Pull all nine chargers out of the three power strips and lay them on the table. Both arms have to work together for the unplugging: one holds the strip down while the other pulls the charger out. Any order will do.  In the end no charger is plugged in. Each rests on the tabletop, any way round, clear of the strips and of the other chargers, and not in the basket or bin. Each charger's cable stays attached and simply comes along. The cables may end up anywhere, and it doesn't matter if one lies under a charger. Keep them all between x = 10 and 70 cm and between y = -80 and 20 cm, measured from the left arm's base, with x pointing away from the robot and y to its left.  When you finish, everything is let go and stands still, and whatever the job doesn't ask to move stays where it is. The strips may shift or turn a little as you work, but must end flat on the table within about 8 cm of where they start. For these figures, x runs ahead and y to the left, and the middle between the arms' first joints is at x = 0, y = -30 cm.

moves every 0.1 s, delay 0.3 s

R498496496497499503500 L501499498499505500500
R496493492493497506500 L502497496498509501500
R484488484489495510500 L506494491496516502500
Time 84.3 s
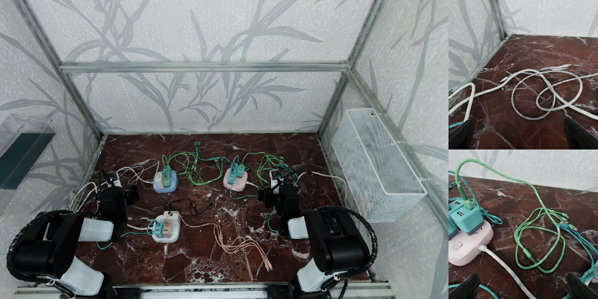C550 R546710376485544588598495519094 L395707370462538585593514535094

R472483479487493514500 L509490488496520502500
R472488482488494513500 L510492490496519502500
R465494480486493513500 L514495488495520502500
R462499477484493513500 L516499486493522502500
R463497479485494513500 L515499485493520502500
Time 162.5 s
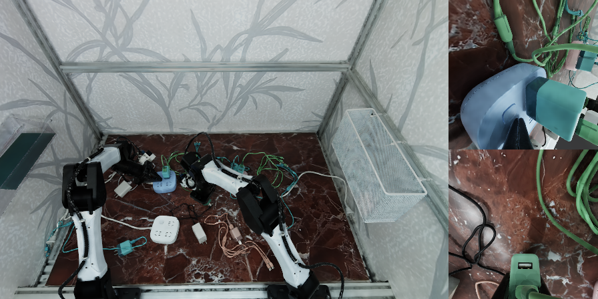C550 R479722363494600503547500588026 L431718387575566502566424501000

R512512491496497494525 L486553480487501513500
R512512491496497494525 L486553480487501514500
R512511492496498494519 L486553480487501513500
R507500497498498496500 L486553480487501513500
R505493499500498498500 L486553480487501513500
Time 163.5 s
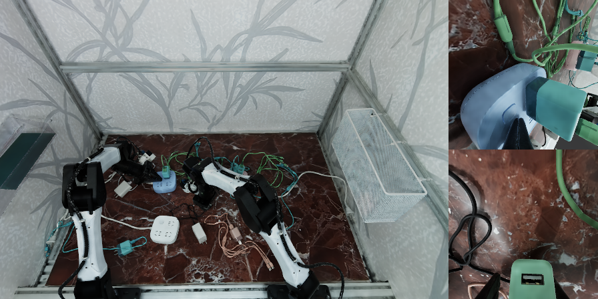C550 R483727359500600497545502589049 L431718387575566502566424501000

R498495502 L485553480487501514500
R498496501 L486553480487501513500
R499496501 L486553480487501513500
R499496501 L486553480487501513500
R499496501 L486553480487501513500
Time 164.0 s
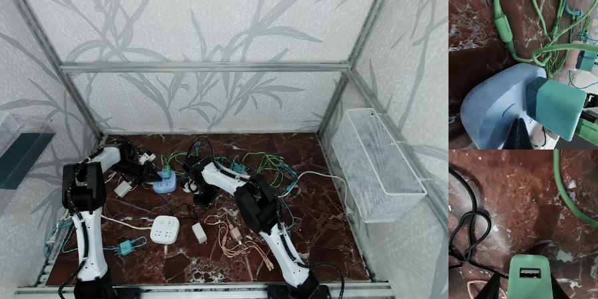C550 R483726360500600498544501590049 L431718387575566502566424501000

R499496501 L485553480487501514500
R499497501 L486553480487501513500
R499497501 L486553480487501513500
R499498501 L486553480487501513500
L486553480487501514500
L486553480487501513500
L486553480487501513500
R499496500501498504500 L486553480487501513500
R499492500502497509500 L486553480487501513500
R498482501503495515500 L486553480487501513500
R496475501503493520500 L486553480487501513500
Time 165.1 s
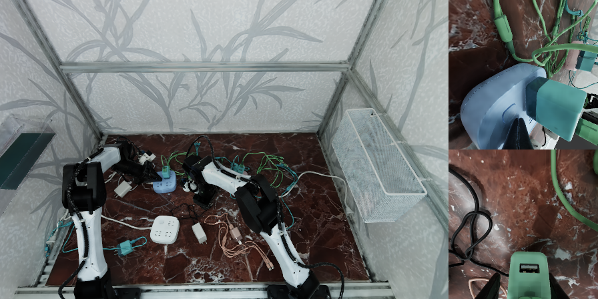C550 R482725360500600499544501590050 L431718387575566502566424501000

R489470506504491524500 L486553480487501514500
R483469508504489525500 L486553480487501513500
R476474512503488526500 L486553480487501513500
R471479515503488526500 L486553480487501513500
R467488518503487526511 L486553480487501513500
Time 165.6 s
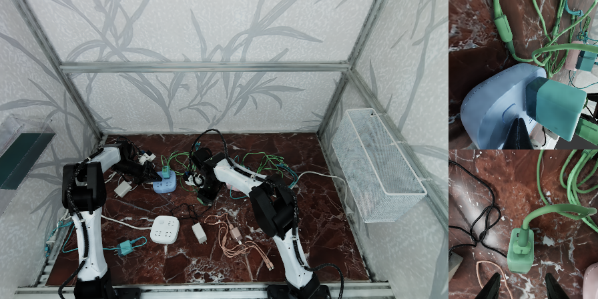C550 R483713363478597505539504592050 L431718387575566502566424501000

R463490523504487527511 L485553480487501514500
R459494527505487528506 L485553480487501514500
R457501530504487529500 L486553480487501513500
R457512530503487528500 L486553480487501513500
R458517528503487528500 L486553480487501513500
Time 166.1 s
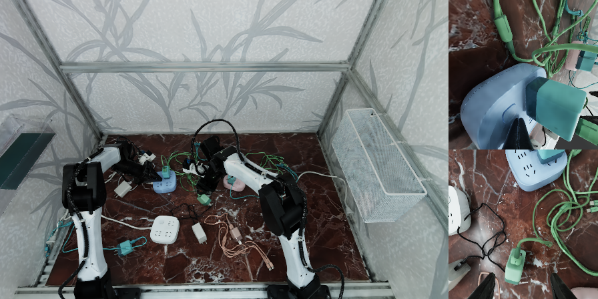C550 R474704371450586507527508596060 L431718387575566502566424501000

R458516527504487528500 L486553480487501513500
R458512527505487529500 L485553480487501514500
R458509526506488529500 L486553480487501513500
R462509523506488527500 L486553480487501513500
R469509517504490523500 L486553480487501513500
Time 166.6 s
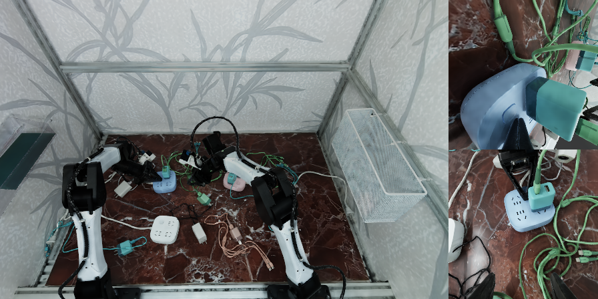C550 R461708382426568503514510599060 L431718387575566502566424501000

R473508513503491521500 L486553480487501513500
R477507509502492518500 L486553480487501513500
R480507507502493516500 L486553480487501513500
R483509505501493514500 L486553480487501513500
R486511504500494512500 L486553480487501513500
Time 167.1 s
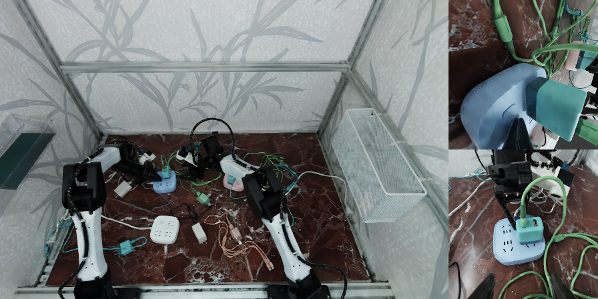C550 R451710390412548500503505600060 L431718387575566502566424501000

R488512503499495510500 L486553480487501513500
R489513501500494511500 L486553480487501513500
R489513500500494512500 L485553480487501514500
R489513500500494512500 L486553480487501513500
R492513499500495509500 L486553480487501513500
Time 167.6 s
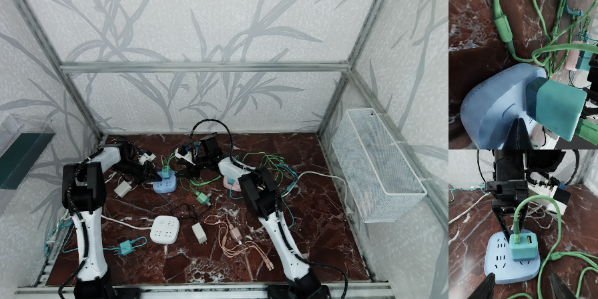C550 R447709392407538498499503600060 L431718387575566502566424501000

R494512498499496506500 L486553480487501514500
R496510497499496504500 L486553480487501513500
R497511497499497503500 L486553480487501513500
R497513497499497503500 L485553480487501513500
R497514497499497502500 L486553480487501513500
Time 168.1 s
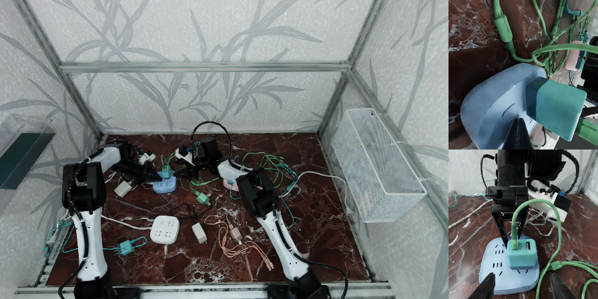C550 R444709393405530496496502600060 L431718387575566502566424501000

R498514497498498502500 L486553480487501513500
R499511498 L486553480487501513500
R500504499 L486553480487501513500
L486553480487501513500
L486553480487501513500
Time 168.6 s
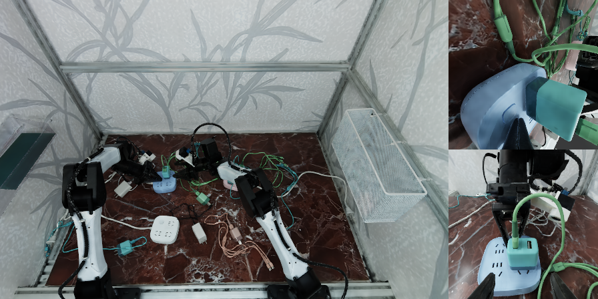C550 R444712393404528494494502600060 L431718387575566502566424501000

L485553480487501514500
R500502499 L486553480487501513500
R501502499 L486553480487501513500
R498503499500499499500 L486553480487501514500
R494504500 L485553480487501513500
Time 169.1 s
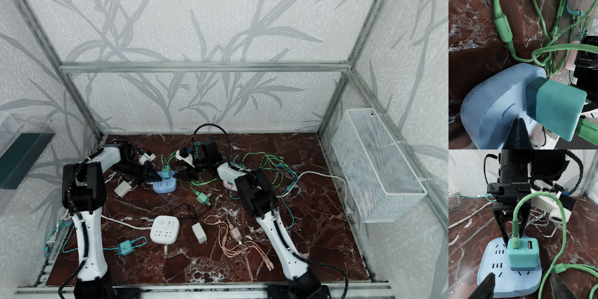C550 R444712393404526493493502600060 L431718387575566502566424501000

R485506500 L486553480487501513500
R477508500499498499500 L486553480487501513500
R469510497499498498500 L486553480487501513500
R464511494498498498500 L486553480487501513500
R470510492498499497500 L486553480487501513500
R478509495497500497500 L486553480487501513500
R489507499497502497500 L486553480487501514500
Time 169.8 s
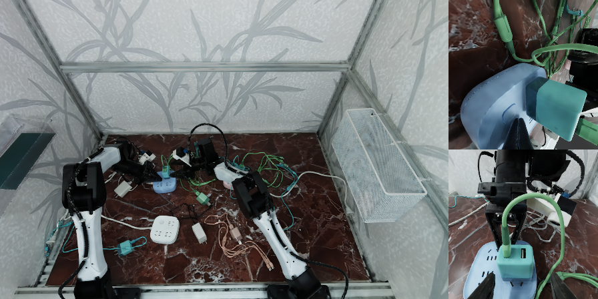C550 R437714394404525491490500600060 L431718387575566502566424501000

R495504502498503497500 L486553480487501513500
R497504502499503498465 L486553480487501513500
R497503501499502498465 L486553480487501514500
R497503501499502498481 L486553480487501513500
R497504502500503498486 L486553479487501513500
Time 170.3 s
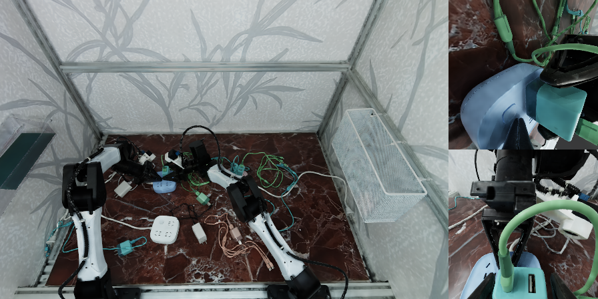C550 R432715392404526489489502599045 L431718387575566502566424501000

R498503502500502498486 L486553479487501513500
R498503502500502498486 L486553479487501513500
R498503502 L486553479487501513500
R498503501 L486553479487501513500
R498501501 L486553479487501513500
R498499501 L486553479487501513500
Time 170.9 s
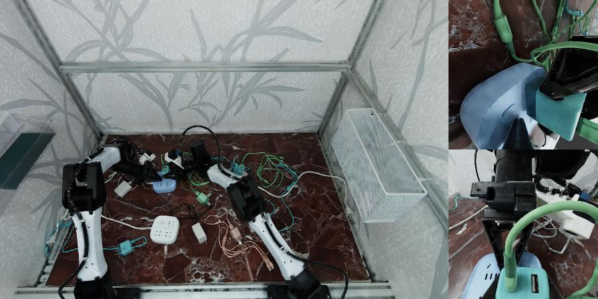C550 R432715392404526489489503599040 L431718387575566502566425501000

R498497501 L486553479487501513500
R498495501 L486553479487501513500
R498493501 L486553479487501513500
R499491501 L486553479487501513500
R499489501 L486553479487501513500
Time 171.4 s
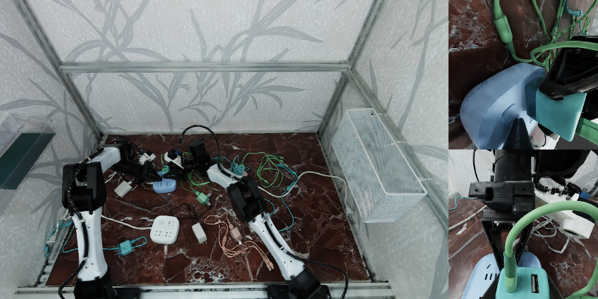C550 R432715392404527489489504599040 L431718387575566502566425501000

R499486501 L486553479487501513500
R498483501 L486553479487501513500
R499480501 L486553479487501513500
R499476501 L486553479487501513500
R499472501 L486553479487501513500
R499470501 L486553479487501513500
